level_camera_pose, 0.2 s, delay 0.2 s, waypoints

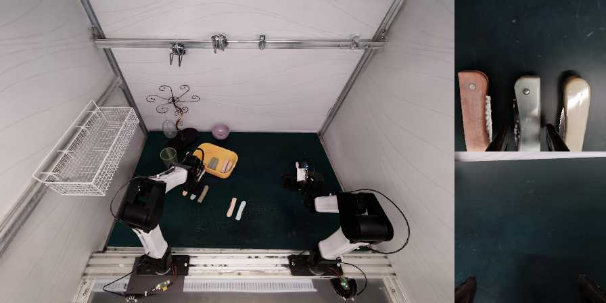R 339 813 508, -17 50 85, 99 10 14, 94. L -157 852 449, 7 98 19, 93 0 -37, 36. Camera 872, 1 77 64, 100 -1 0
R585703377483550585599510514094 L461713362507598519593500463036

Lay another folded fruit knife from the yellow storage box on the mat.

L467698370508598519593500463035
